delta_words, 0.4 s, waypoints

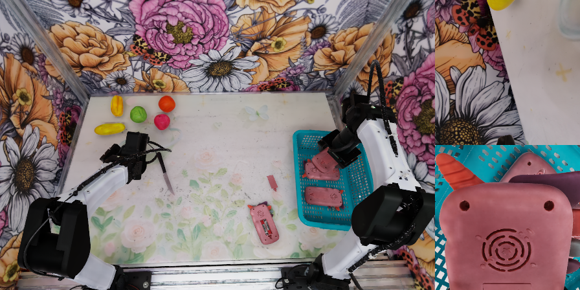R 382 695 332, 4 100 2, 54 -1 -84, 67. L -374 733 349, -77 50 40, 43 86 -26, 0. Camera 843, 1 88 48, 100 -1 0

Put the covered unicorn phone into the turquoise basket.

R right 20 down 51 away 8 tipaway 1 cw 22 tipright 3 close 41 L right 0 tipaway 0
